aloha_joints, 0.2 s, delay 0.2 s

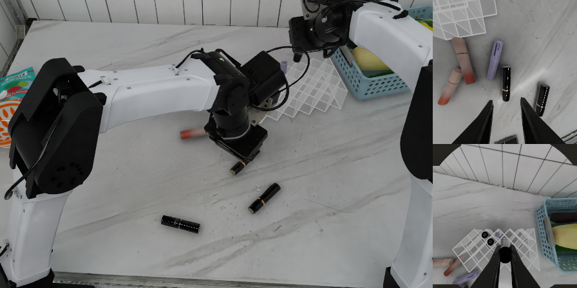R joints 16 113 99 -34 1 1, 515 -162 167, 63 16 -76, 24 -97 0, 18. L joints -49 120 96 -53 -2 -12, 298 -42 66, 17 -15 -97, -62 -79 2, 43. Camera -149 -21 728, 57 4 -82, 6 -100 -1
[-0.855, 2.094, 1.682, -0.931, -0.032, -0.205, 0.44, 0.279, 1.977, 1.720, -0.598, 0.020, 0.021, 0.19]

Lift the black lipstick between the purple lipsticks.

[-0.860, 2.092, 1.668, -0.899, -0.054, -0.194, 0.45, 0.280, 1.985, 1.691, -0.583, 0.012, 0.004, 0.12]
